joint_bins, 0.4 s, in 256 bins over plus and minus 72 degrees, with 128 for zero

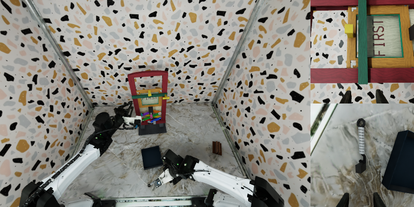R joints 53 73 44 -42 -10 -67, 135 -76 85, 5 36 -93, 85 48 23, 31. L joints -23 79 59 20 8 90, 415 109 359, 86 -51 0, 0 -1 -100, 30. Camera -43 -27 865, 68 0 -73, -2 -100 -2

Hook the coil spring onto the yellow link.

130 132 119 148 129 128 87 128 128 128 128 128 128 84
